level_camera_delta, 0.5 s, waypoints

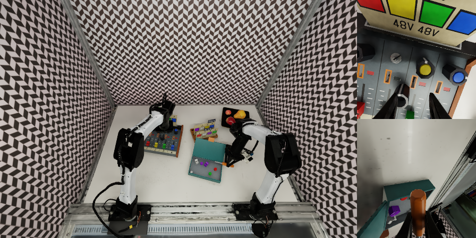R 267 795 342, -36 81 -47, 12 -46 -88, 15. L -83 781 550, -1 96 27, 100 -1 5, 41. Camera 879, 0 77 64, 100 0 0

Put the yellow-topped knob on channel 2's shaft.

R500500500500500500485 L514495518508503500501
